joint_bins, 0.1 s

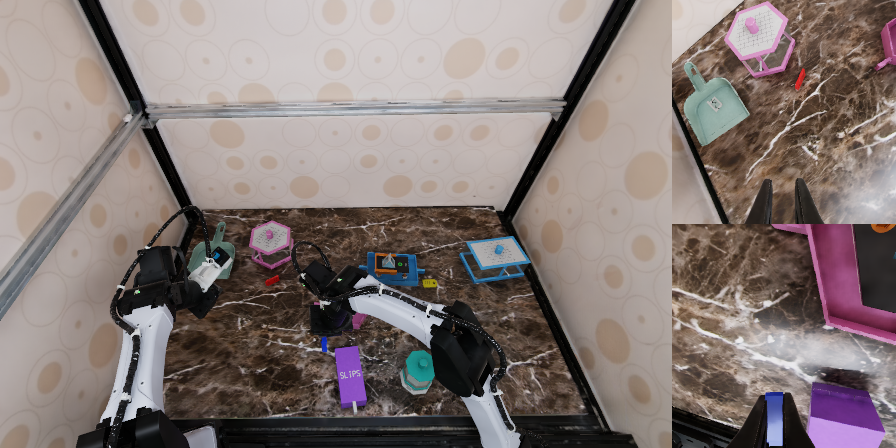R joints 52 126 107 -60 -8 44, 271 83 74, 0 25 -97, 15 -96 -24, 11. L joints 19 72 63 -48 23 51, 321 344 198, 61 -21 -77, -56 -80 -22, 14. Camera -109 38 907, 67 2 -74, 2 -100 -1

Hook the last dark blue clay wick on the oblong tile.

122 128 130 127 121 135 13 128 128 128 128 128 128 35
